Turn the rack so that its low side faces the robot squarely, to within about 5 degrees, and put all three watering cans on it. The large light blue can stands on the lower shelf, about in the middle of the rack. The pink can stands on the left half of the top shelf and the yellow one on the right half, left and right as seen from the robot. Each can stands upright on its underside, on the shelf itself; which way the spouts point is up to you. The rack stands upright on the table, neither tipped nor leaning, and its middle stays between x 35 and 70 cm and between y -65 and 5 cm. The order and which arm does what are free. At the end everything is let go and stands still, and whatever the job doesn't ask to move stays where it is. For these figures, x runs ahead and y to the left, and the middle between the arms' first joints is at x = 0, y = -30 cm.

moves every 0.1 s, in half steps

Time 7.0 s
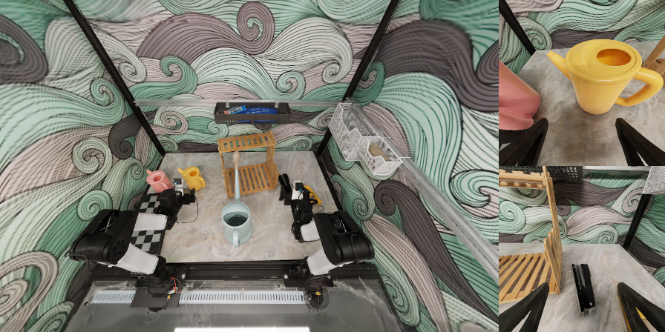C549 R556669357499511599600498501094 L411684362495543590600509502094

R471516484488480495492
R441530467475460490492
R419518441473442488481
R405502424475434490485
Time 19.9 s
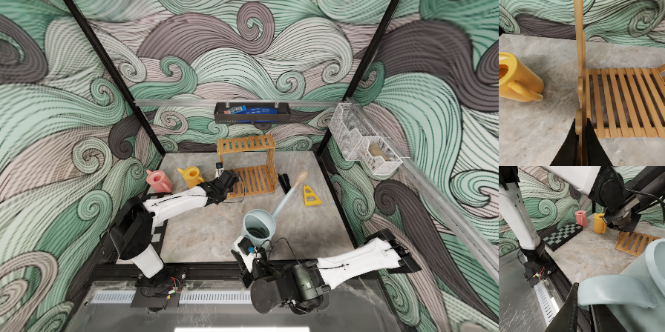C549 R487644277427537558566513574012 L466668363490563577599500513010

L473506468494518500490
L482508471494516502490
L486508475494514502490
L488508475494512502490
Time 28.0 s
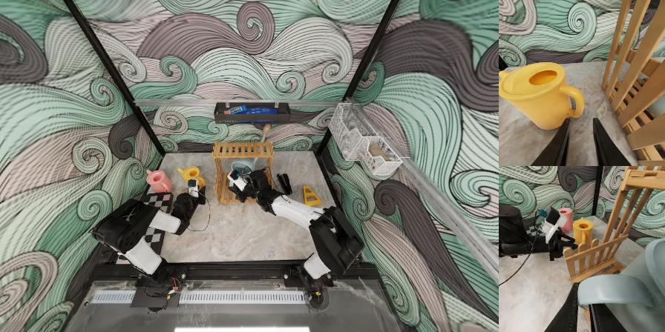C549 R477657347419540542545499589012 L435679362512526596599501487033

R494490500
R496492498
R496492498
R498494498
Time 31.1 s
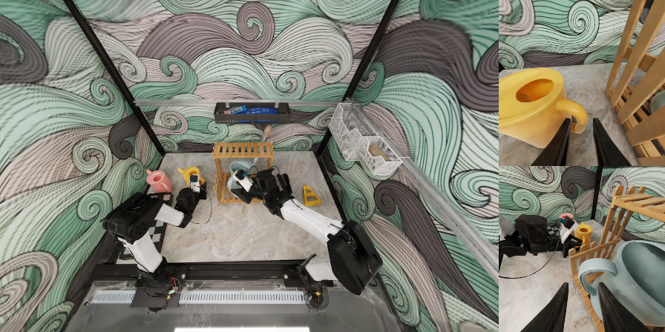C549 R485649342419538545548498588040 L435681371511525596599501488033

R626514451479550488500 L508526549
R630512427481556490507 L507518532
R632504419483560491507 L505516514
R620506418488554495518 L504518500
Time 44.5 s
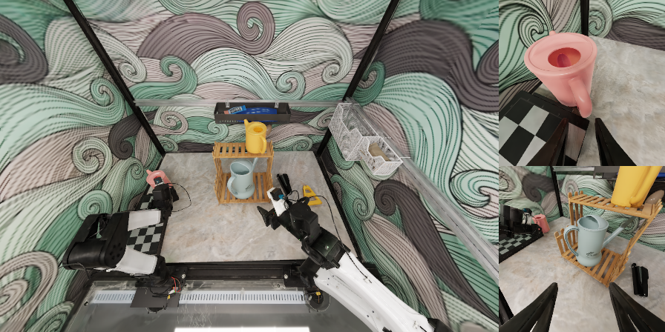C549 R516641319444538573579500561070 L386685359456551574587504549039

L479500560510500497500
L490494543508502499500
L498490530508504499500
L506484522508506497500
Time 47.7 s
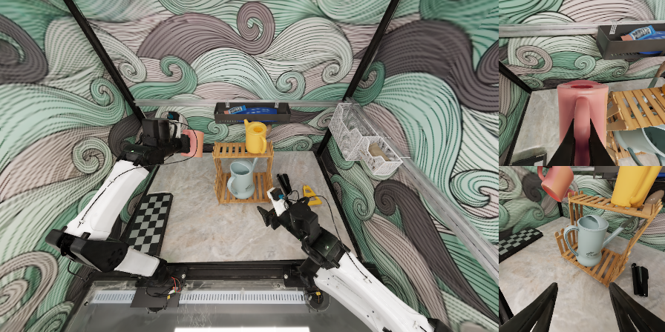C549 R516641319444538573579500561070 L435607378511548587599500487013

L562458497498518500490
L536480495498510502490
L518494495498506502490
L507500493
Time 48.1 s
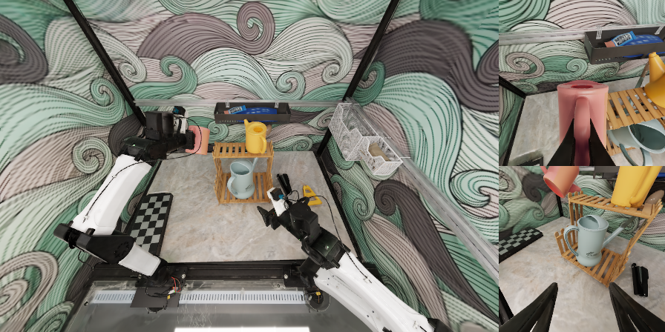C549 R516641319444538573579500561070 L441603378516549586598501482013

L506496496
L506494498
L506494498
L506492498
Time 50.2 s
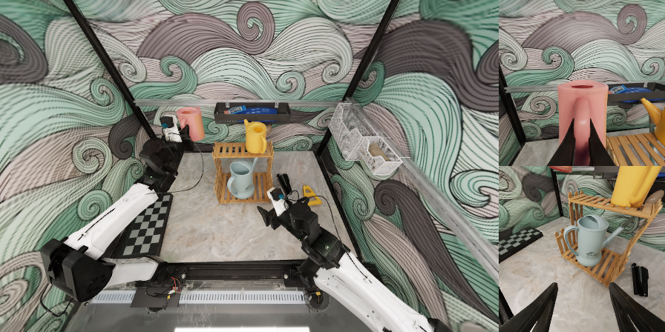C549 R516641319444538573579500561070 L439589376508481598600502493013

L585492481545502488490
L618524490525510492490
L626550498512512495490
L618556498506512496490
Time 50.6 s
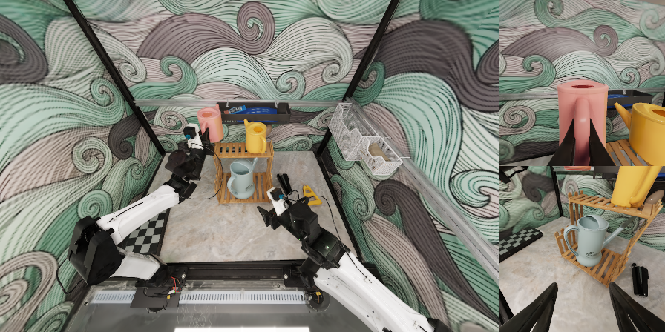C549 R516641319444538573579500561070 L461593374517469594599501483013

L614552497504514496490
L576558498502508496490
L542562499502504496490
L506554501502498496490
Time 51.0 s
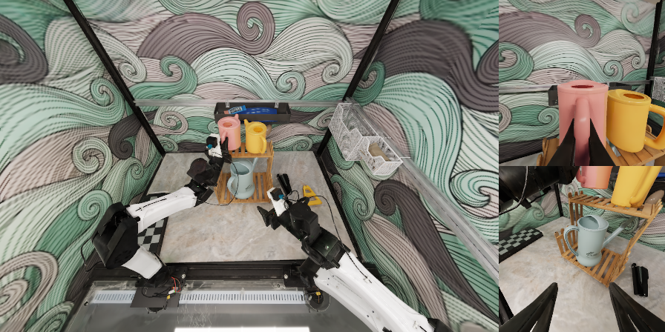C549 R516641319444538573579500561070 L476604374524470592597501475013

L492558503500496498490
L488544503
L488528503
L488516501
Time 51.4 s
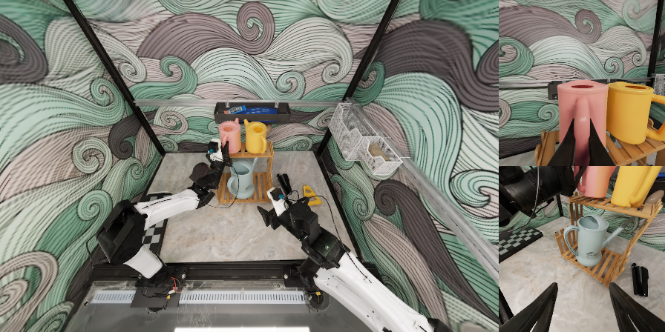C549 R516641319444538573579500561070 L476608374524470592597501475013

L488512501
L490516503
L490518503
L492518503
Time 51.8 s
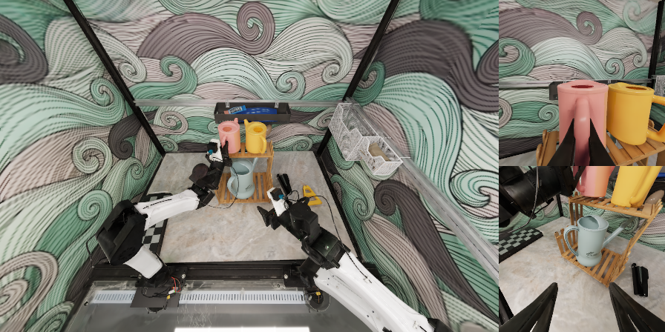C549 R516641319444538573579500561070 L476609374523469592597500476013

L496514502
L498508502
L498504502
hold
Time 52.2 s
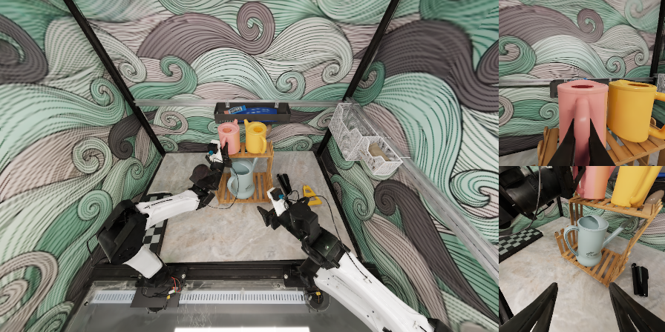C549 R516641319444538573579500561070 L475610374522470593597500477013

hold
hold
L500500502500500500521
L500500502500500500521
L500500502500500502517
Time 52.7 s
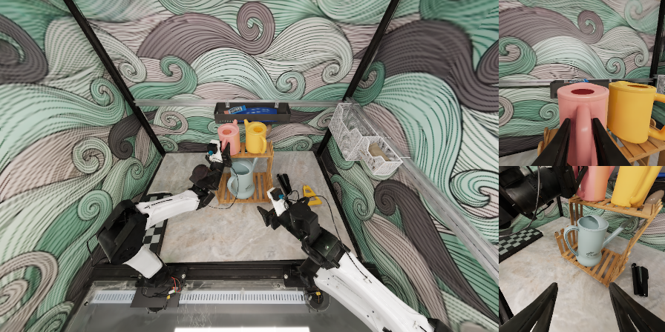C549 R516641319444538573579500561070 L475609374522469592597500477033

L500504502
L500504502
L502506502
L490508481498496500500
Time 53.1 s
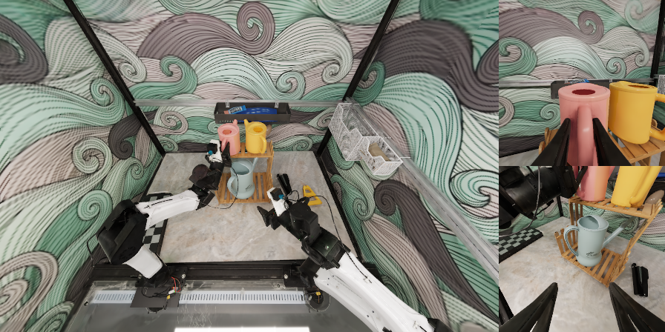C549 R516641319444538573579500561070 L475610374522469593597501477033

L477512460500492500500
L468520428500490500505
L462504403504492496505
L464484383509496491522
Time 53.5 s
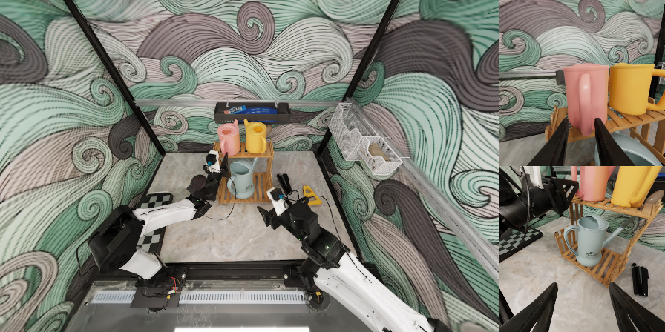C549 R516641319444538573579500561070 L471619365520475595598504480042

L464478381511498491520
L473478396509502491523
L485482411507506491513
L491482445505504492507
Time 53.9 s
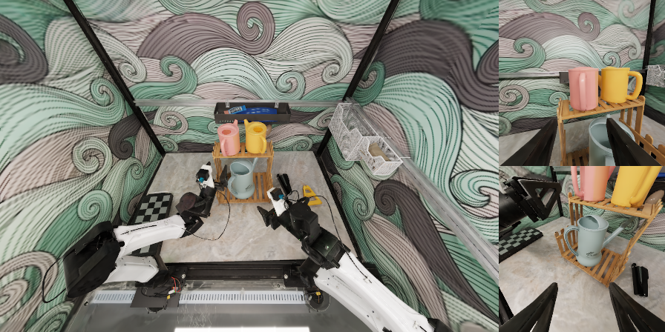C549 R516641319444538573579500561070 L469619350522472593597503478069

L493484468503502494500
L493484487504500496500
L493486489
L493484489
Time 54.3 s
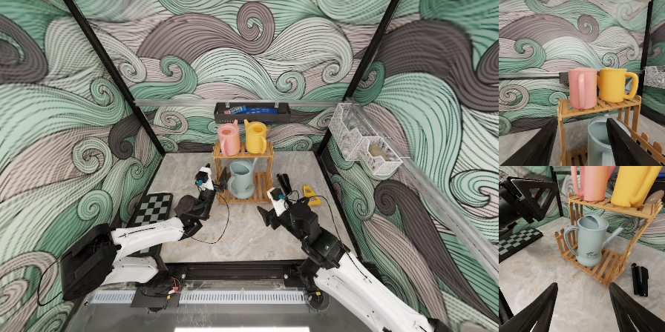C549 R516641319444538573579500561070 L469619348522472593597503477069

L495484488
L495484490
L498490494
hold
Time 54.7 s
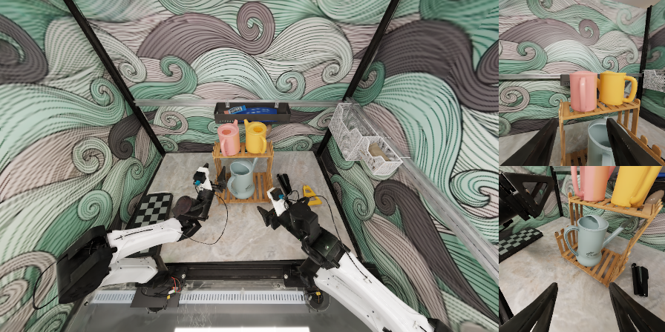C549 R516641319444538573579500561070 L468616347522470593597501477069

hold
hold
hold
hold
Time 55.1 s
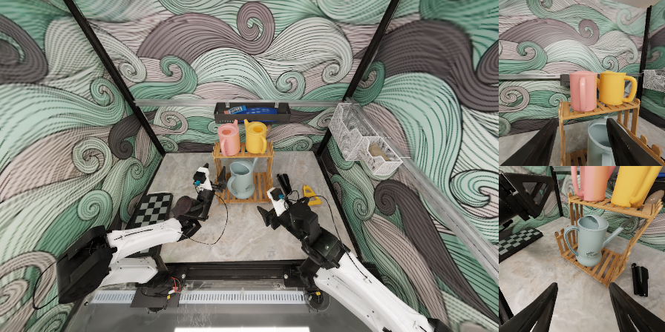C549 R516641319444538573579500561070 L468617347522470593597501477069

hold
hold
hold
hold
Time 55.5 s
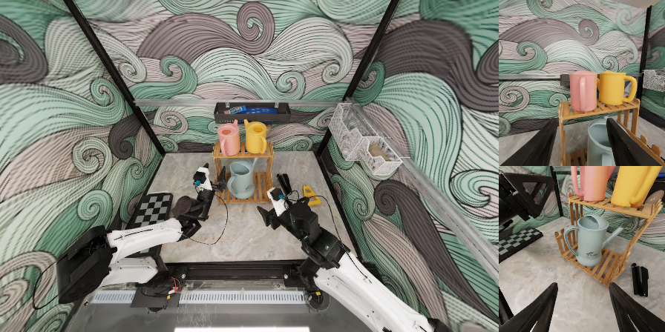C549 R516641319444538573579500561070 L468617347522470593597501477069

hold
hold
hold
hold
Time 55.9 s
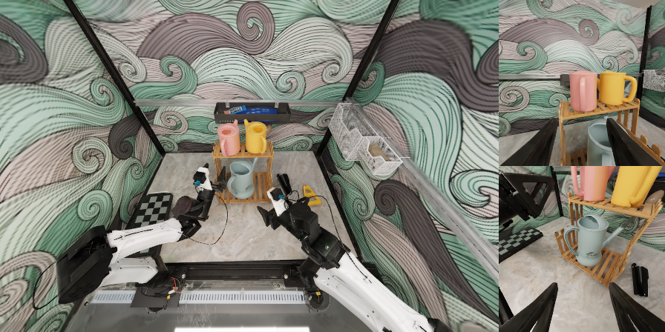C549 R516641319444538573579500561070 L468617347522470593597501477069

done
